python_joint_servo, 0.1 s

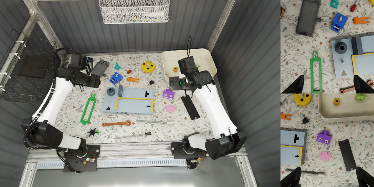R joints 15 70 79 -69 8 13, 277 -253 252, 50 0 -87, 0 -100 0, 93. L joints -13 82 82 -62 -1 -1, 333 226 227, 46 -10 -88, -22 -98 -1, 77. Camera -182 -48 959, 50 1 -86, -3 -100 -3
right.servo_j([0.256, 1.218, 1.372, -1.208, 0.134, 0.228])
right.gripper.move(0.093)
left.servo_j([-0.235, 1.425, 1.440, -1.086, -0.011, -0.011])
left.gripper.move(0.077)

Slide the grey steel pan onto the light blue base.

left.servo_j([-0.195, 1.515, 1.483, -0.999, 0.034, 0.078])
left.gripper.move(0.069)
